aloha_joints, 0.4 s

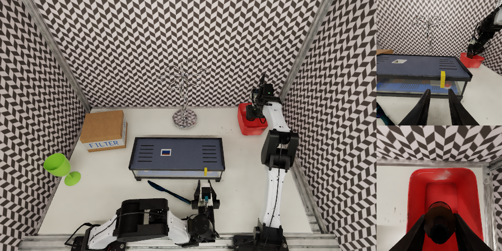R joints -8 141 131 -48 -6 -9, 599 -378 99, 52 2 -85, 4 -100 1, 49. L joints -86 131 61 86 -86 13, 196 -97 140, 100 0 0, 0 -100 4, 30. Camera -119 -37 889, 63 0 -78, 0 -100 -1
[-1.506, 2.285, 1.061, 1.494, -1.502, 0.234, 0.31, -0.146, 2.462, 2.278, -0.832, -0.098, -0.164, 0.51]

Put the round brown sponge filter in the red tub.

[-1.506, 2.285, 1.061, 1.494, -1.502, 0.234, 0.31, -0.154, 2.472, 2.242, -0.788, -0.100, -0.168, 0.47]
